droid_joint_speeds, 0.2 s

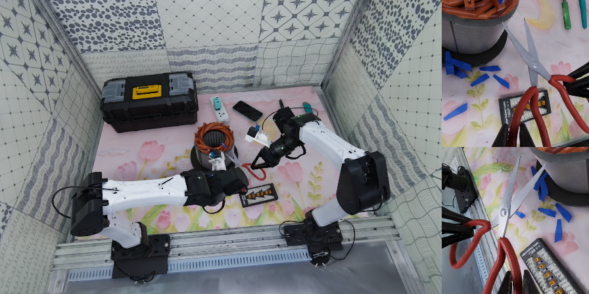R joints 15 83 63 -65 -47 -32, 212 -114 170, -17 72 -67, 70 -40 -60, 9. L joints -78 83 61 -36 -31 -74, 163 -26 171, 57 -35 -74, -2 -91 42, 10. Camera -192 20 930, 54 -2 -84, -7 -100 -2

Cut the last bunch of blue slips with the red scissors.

[0.00, 0.00, 0.01, 0.00, 0.01, 0.00, 1.00, 0.00, 0.01, 0.01, 0.00, -0.01, -0.01, 1.00]
